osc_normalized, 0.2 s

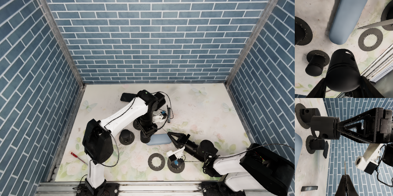R 226 -55 168, 62 79 0, 0 0 100, 2. L 243 68 166, -8 3 -100, -86 -51 5, 56. Camera -130 62 889, 64 0 -77, -1 -100 0

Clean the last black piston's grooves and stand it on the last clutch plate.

[-0.003, -0.044, -0.013, 0.001, 0.009, 0.263, 1.00, -0.122, -0.003, 0.009, -0.014, 0.009, -0.595, 0.67]
